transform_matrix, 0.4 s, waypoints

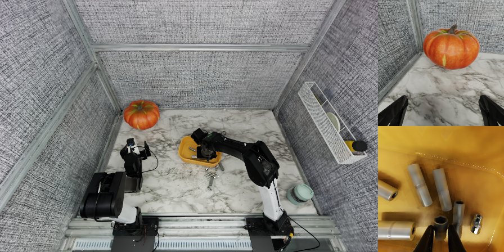R 350 -30 23, 23 0 -97, 1 -100 0, 19. L 366 350 124, 96 23 -18, 23 -97 0, 92. Camera -109 66 872, 63 0 -78, 0 -100 0
right matrix: 0.974 0.008 0.225 0.350 0.009 -1.000 -0.001 -0.030 0.225 0.003 -0.974 0.023; gripper: 0.019
left matrix: 0.175 0.234 0.956 0.366 0.039 -0.972 0.231 0.350 0.984 -0.003 -0.179 0.124; gripper: 0.092

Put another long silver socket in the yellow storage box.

right matrix: 0.970 -0.086 0.229 0.311 -0.083 -0.996 -0.022 -0.043 0.230 0.002 -0.973 0.105; gripper: 0.039
